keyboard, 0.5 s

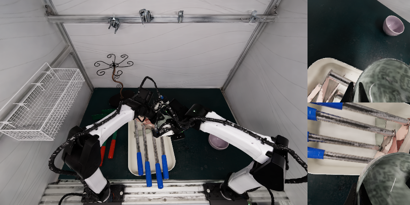R 76 600 291, -32 94 13, -26 -22 94, 6. L 49 602 394, 69 71 17, 45 -23 -86, 10. Camera 794, 0 77 64, 100 0 0

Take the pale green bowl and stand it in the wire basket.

R> d5 r13 w1 e3 z33 L> x10
